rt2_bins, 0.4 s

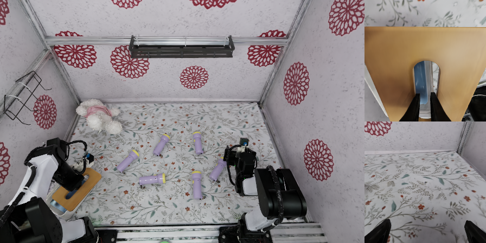R 360 -334 75, 93 -14 -34, -14 -99 1, 94. L 182 376 102, 0 1 -100, -52 -86 -1, 17. Camera -139 -42 887, 64 -2 -77, -3 -100 1

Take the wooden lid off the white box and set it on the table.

0 128 128 128 128 128 128 0 124 69 110 128 129 128 184
